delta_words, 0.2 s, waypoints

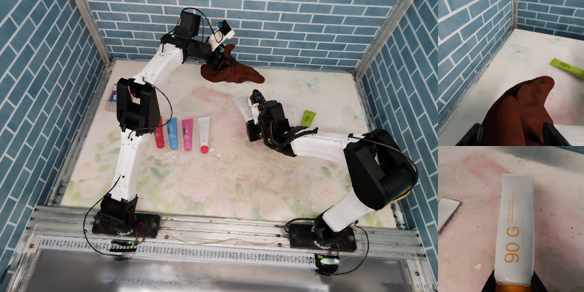R 131 738 533, -28 65 71, 93 0 36, 28. L 51 621 737, 86 44 25, 29 -1 -96, 55. Camera 830, 2 86 51, 100 -2 0

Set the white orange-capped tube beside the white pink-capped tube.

R close 19 L down 4 near 1 tipnear 1 close 23
